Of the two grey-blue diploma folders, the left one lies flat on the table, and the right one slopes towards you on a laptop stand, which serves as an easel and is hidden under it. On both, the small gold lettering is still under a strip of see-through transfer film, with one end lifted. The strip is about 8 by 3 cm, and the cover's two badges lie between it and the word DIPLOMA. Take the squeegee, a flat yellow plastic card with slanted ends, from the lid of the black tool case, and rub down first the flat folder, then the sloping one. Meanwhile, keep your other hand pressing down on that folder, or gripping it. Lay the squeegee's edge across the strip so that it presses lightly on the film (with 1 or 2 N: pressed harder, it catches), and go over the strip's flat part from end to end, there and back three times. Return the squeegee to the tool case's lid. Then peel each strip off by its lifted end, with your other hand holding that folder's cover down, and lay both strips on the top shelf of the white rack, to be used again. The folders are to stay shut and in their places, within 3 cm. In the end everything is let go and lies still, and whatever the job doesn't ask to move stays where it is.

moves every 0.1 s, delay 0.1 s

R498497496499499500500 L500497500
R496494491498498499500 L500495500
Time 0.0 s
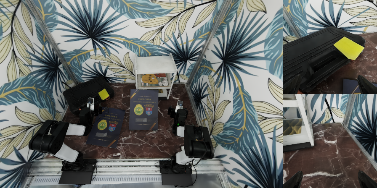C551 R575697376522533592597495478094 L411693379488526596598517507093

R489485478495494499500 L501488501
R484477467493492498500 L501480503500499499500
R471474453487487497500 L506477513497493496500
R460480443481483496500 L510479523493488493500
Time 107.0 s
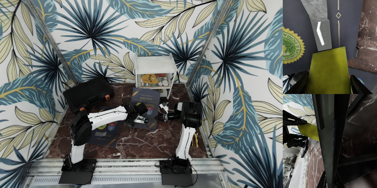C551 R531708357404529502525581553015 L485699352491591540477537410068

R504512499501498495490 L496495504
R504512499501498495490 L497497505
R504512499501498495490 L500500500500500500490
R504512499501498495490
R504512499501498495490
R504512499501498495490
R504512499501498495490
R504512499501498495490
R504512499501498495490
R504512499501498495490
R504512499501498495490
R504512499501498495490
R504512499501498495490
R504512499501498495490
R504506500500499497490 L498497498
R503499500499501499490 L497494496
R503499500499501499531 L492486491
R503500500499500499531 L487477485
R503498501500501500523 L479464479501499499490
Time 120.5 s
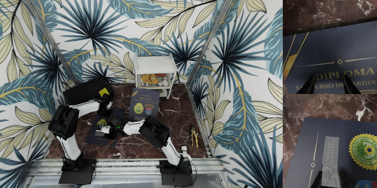C551 R436718327429570504504498600027 L434719368498597523595509471045

R502488498500500495500 L502527474489504501500
R503486497500500495500 L502527474489504501500
R505483497500499497500 L502527474489504501500
R506479496 L502527474489504501500
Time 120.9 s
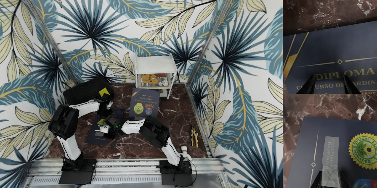C551 R436717327432574504505498600027 L434719368498597523595509471045

R507478495500499498500 L502527474489504501500
R508476494 L501527474489504501500
R507478495 L500527474489504501500
R505480498 L500527474489504501500
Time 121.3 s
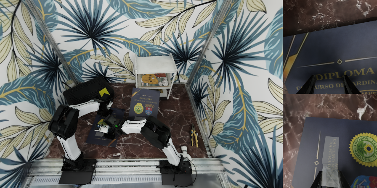C551 R438715326435576504504499600027 L435719368499597523595508471045

R503483500 L501527474489504501500
R502483501 L500527474489504501500
R500482501 L500527474489504501500
R500482502502499503500 L500527474489504501500
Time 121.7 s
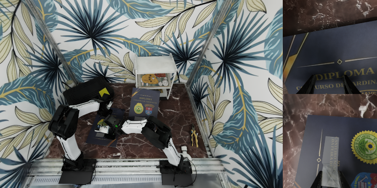C551 R439715325436577503504500600027 L435719368499597523595508471045

R500481502502499503500 L500527474489504501500
R499481502502499503500 L500527474489504501500
R499483502501499503500 L500527474489504502500
R499490501 L500527474489504502500
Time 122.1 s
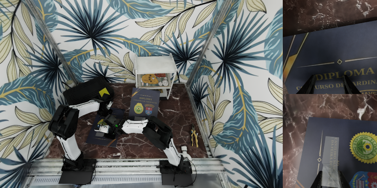C551 R439712325435576503504499600027 L435719368499597523595508471045

R500497501 L500527474489504501500
L501527474489504501500
L501527474489504501500
L500527474489504501500
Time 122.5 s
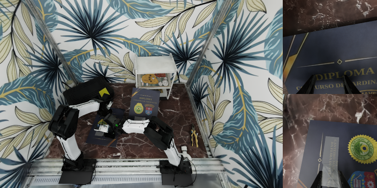C551 R439710325434575504503498600027 L435719368499597523595508471045

L500527474489504501500
L500527474489504501500
L500527474489504501500
L500527474489504501500
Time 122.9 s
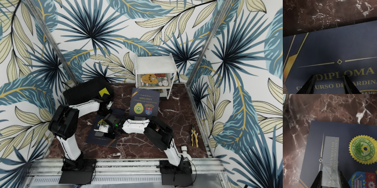C551 R438710325434575503503499600027 L435719368499597523595508471045

L500527474489504501500
R504498500501502500500 L500525475489504502500
R509495499 L500522477489504502500
R523487498502506501500 L500515482489504501500
R537480497502509502500 L500509487489504501500
R552471498503513503500 L500498494490504501500
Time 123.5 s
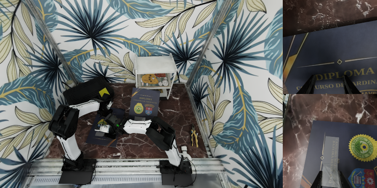C551 R444707323433575504504498600027 L435719368498598521595508470045

R558464502504517504500 L502488500492504500500
R563459510505521505500 L501470499493503500500
R565458517505523505500 L501455497495503499500
R565459529505526505500 L507452492495505491500
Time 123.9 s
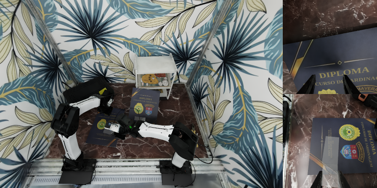C551 R460693323430569516517494598027 L435713371497598519595509469045

R566462536504528503500 L512451488496507482500
R565464541503529503500 L518459490498509472500
R564465543502529502500 L525468494500511466500
R564466543502528502500 L531479497501512463505
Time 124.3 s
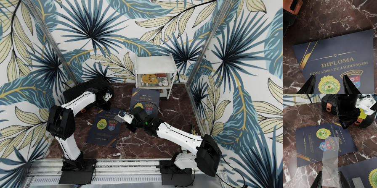C551 R478674335430559540543490590027 L436701372512598518594495467045

R561462544502528503500 L535486499502513462505
R560455545503528505500 L537487501503514461500
R559452545504528506500 L537486502505514460500
R559452544504527506500 L539485504506514459500
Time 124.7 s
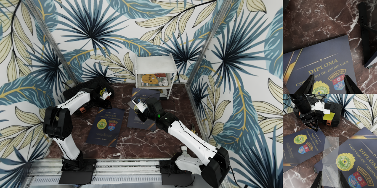C551 R498659350441553561567489574027 L442698374543589517585466461049

R559453543503527506500 L540488503506513458500
R559453543503527506500 L541490504505514456505
R558454544503527507500 L542489504506514455505
R558459546502527507500 L543487505507513454500
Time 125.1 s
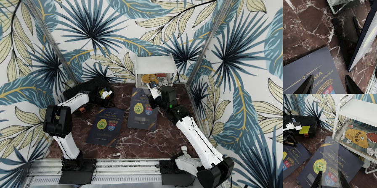C551 R517639364456543579585491552027 L450697376573567516565440453052

R558461547501527507500 L545484504507513454500
R553465551501526507500 L543483503507512458500
R548468555501524507500 L540481502507511463500
R534484560500519506500 L537481498507511470500
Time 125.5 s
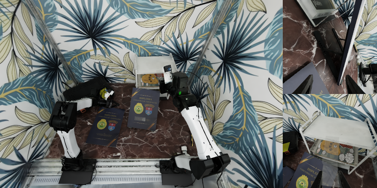C551 R536620381477534591597496526027 L461699380594532513534421449053

R523498564499515505500 L534481495508510475500
R510511564498510503500 L531482494508510479500
R503515563498507502500 L528485492507509482500
R500513561499505501500 L524487491506509484500
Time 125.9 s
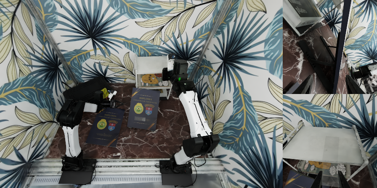C551 R540619398485535592599499517027 L469698381598514511518418446053

R500510560500505501500 L521488489506508487500
R501515554499505501500 L515489488505507490500
R501522548496505500500 L512489488505506492500
R503531532492505500500 L508491488505506495500
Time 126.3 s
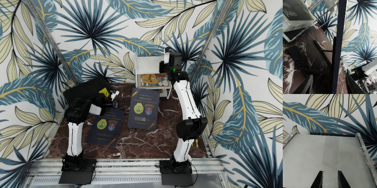C551 R537621416485534593599499516027 L474697382600503509507417444053

R504534520490504499500 L506494488504506497500
R506534509489504499500 L506496488503506498500
R507530506490504499500 L506498489503505499500
R506525506492504499500 L505499489503505499500
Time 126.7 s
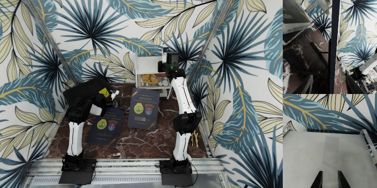C551 R537627421486540590599499516027 L475695382600500508504418443053

R505523507494504500500 L505501490502505500500
R505520507495504500500 L503502493501503500500
R505518508496504500500 L501503496
R505517508496504500500 L500503498
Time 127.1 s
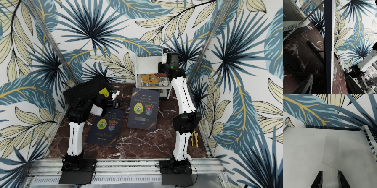C551 R537629420486544589599499516027 L476694379600499504501420441053

R504516508497504500500 L499503499
R504515508498504500500 L499502499
R505515508498504500500
R504514508498503500500
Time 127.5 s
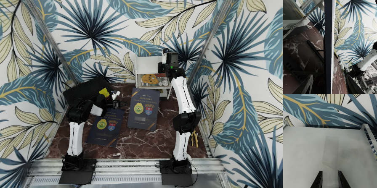C551 R538629421487544589599500515027 L476695379600499504501419441053

R503513507498503500500
R502509505
R501502502
R500497500
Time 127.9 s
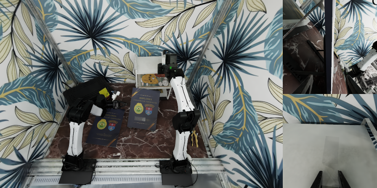C551 R538634423489547588599500512027 L476695379600499504501419441053

R499496500
R499497499
R499497499
R499498499
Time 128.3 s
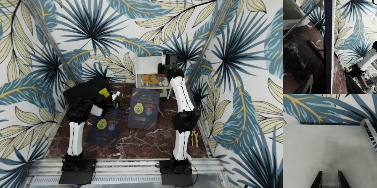C551 R539633423490546588599500512027 L476695379600499504501419441053

R499498499
R499498499
R499498499
R499498499
hold
hold
R500498499
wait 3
R500498499500499500524 L502499501
R500498499500499500524 L504499501
R500496497500499500515 L510498502
R500495496 L517497503
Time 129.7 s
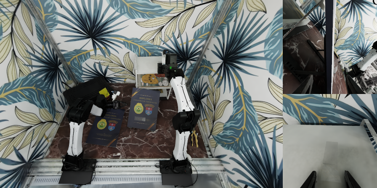C551 R539633423490546588599500512050 L476695379600499504501419441053

R501490490 L525496505
R502485486 L529495508
R503477473 L529497509
R505468461 L527501508
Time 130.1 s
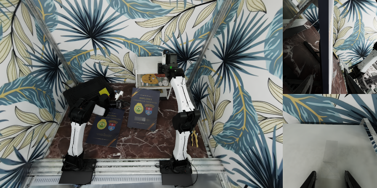C551 R539633422490548587599500512050 L483693379600499502500420441053

R507469441 L525504507499498500495
R509477427 L523503507499498500495
R506500422503493496500 L520502507500498500494
R503512428506486493500 L518501507
